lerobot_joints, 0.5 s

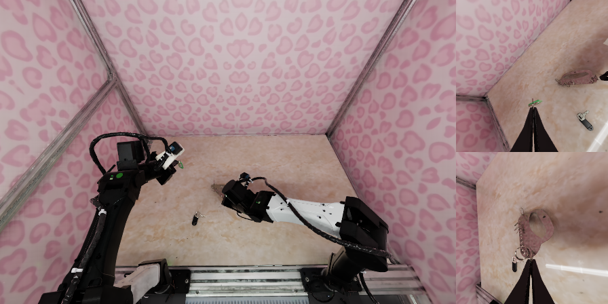R joints 58 102 67 -17 14 71, 278 62 102, 52 39 -76, -15 -84 -53, 2. L joints 6 69 67 -41 27 49, 345 263 266, 69 -39 -61, -67 -66 -34, 1. Camera -49 60 800, 64 0 -77, -1 -100 -1
{"right_j1.pos": 57.6, "right_j2.pos": 101.7, "right_j3.pos": 66.9, "right_j4.pos": -16.7, "right_j5.pos": 13.9, "right_j6.pos": 70.9, "right_grip.pos": 3, "left_j1.pos": 6.1, "left_j2.pos": 69.4, "left_j3.pos": 67.1, "left_j4.pos": -41.0, "left_j5.pos": 27.3, "left_j6.pos": 49.0, "left_grip.pos": 1}

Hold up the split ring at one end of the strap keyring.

{"right_j1.pos": 56.3, "right_j2.pos": 93.1, "right_j3.pos": 55.9, "right_j4.pos": 9.8, "right_j5.pos": 21.4, "right_j6.pos": 50.2, "right_grip.pos": 0, "left_j1.pos": 6.1, "left_j2.pos": 69.4, "left_j3.pos": 67.1, "left_j4.pos": -41.0, "left_j5.pos": 27.3, "left_j6.pos": 49.0, "left_grip.pos": 0}
